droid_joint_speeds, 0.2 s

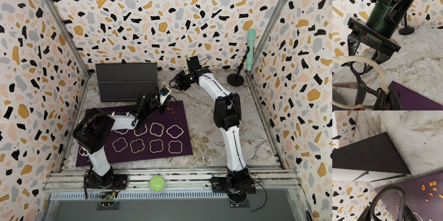R joints 21 137 124 -39 -34 72, 525 -14 149, 30 69 -65, -50 -47 -73, 39. L joints -33 101 48 40 10 14, 401 10 176, 72 -66 -22, -70 -69 -21, 5. Camera -199 -11 928, 56 4 -82, 3 -100 -2

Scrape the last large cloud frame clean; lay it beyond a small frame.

[0.00, 0.00, 0.00, 0.01, -0.02, -0.08, 1.00, 0.00, 0.00, -0.01, 0.06, -0.11, 0.01, 1.00]
